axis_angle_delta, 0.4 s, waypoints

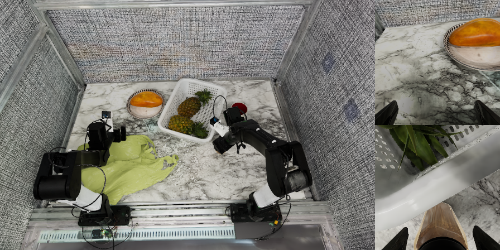R 297 -197 68, 26 22 -94, 64 -77 -1, 79. L 386 310 96, 88 0 -47, -3 -100 -6, 93. Camera -183 -37 961, 55 0 -84, -2 -100 -1

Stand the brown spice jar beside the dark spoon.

right position: -0.1 -0.1 0.0; rotation: -0.77 0.56 -0.30 0.5; gripper: 8.0
